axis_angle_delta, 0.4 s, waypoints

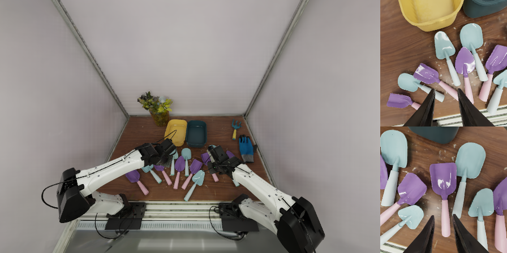R 224 -187 83, 35 15 -93, 31 -95 -4, 36. L 240 99 137, 35 -3 -94, -27 -96 -7, 42. Camera -49 -60 800, 64 2 -77, 1 -100 -2

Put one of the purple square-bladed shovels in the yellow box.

right position: 1.2 0.1 -0.2; rotation: -0.09 -0.96 0.27 5.2; gripper: 3.5
left position: -4.4 2.7 -3.8; rotation: -0.07 0.04 1.00 41.7; gripper: 4.3
